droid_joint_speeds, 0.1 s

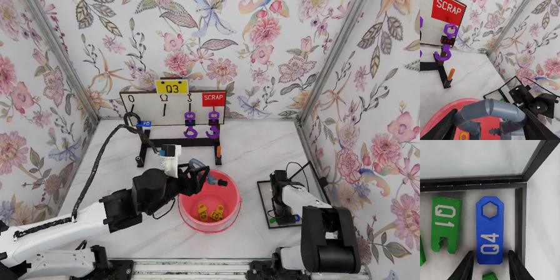R joints -1 80 34 -43 17 86, 191 -355 19, 1 -29 -96, -100 -5 1, 39. L joints -63 67 53 0 -20 -38, 230 -20 315, 73 -65 -22, -47 -71 53, 75. Camera -130 -55 880, 64 0 -77, 0 -100 1

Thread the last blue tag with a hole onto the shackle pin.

[-0.01, 0.00, 0.00, 0.00, 0.00, -0.01, 0.57, 0.00, 0.00, 0.00, 0.00, 0.00, 0.00, 0.65]
